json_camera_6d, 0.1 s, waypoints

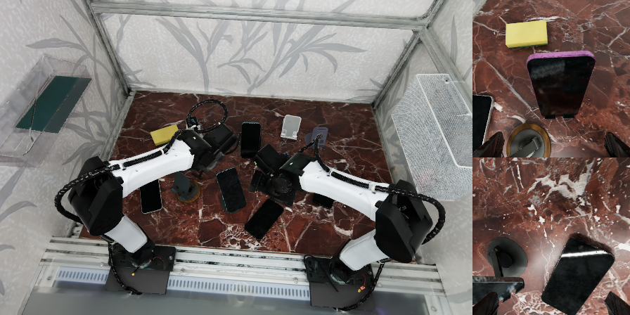R 101 118 873, -17 36 92, 92 40 1, 90. L -133 -16 886, -29 -11 95, 93 -26 25, 90. Camera 898, 1 -55 -84
{"right": {"position": [0.101, 0.118, 0.873], "rotation": [0.360, -0.847, 0.392, 0.918, 0.396, 0.014], "gripper": 0.090}, "left": {"position": [-0.133, -0.016, 0.886], "rotation": [-0.218, -0.959, -0.181, 0.932, -0.259, 0.254], "gripper": 0.090}}

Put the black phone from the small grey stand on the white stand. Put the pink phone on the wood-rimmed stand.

{"right": {"position": [0.119, 0.131, 0.870], "rotation": [0.473, -0.661, 0.582, 0.865, 0.474, -0.165], "gripper": 0.091}, "left": {"position": [-0.126, -0.032, 0.875], "rotation": [-0.234, -0.942, -0.239, 0.933, -0.287, 0.219], "gripper": 0.091}}
